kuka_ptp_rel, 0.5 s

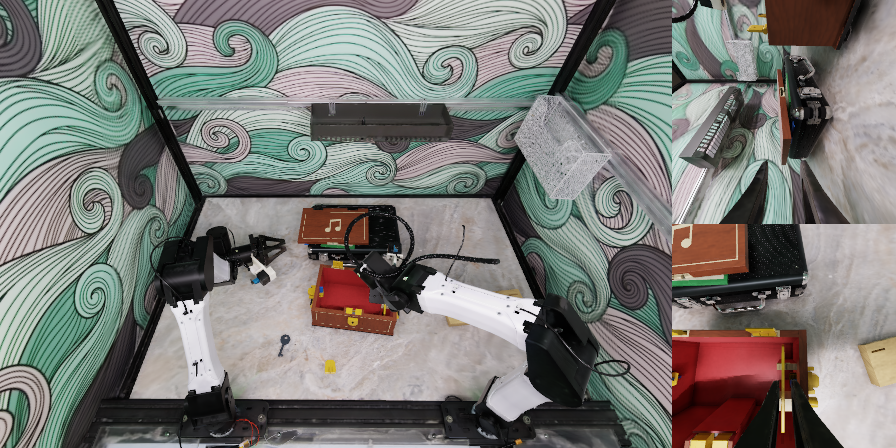R joints 50 91 63 -42 27 52, 284 -91 124, 57 -6 -82, -12 -99 -1, 14. L joints 10 131 60 52 79 108, 451 213 83, 34 -94 -5, -2 5 -100, 33. Camera -139 40 871, 65 1 -76, 0 -100 0

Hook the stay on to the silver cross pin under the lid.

R: PTP_REL {A1 0.09, A2 -0.02, A3 0.13, A4 -0.18, A5 0.02, A6 0.06}
R: GRIP(15.0)
L: GRIP(33.3)
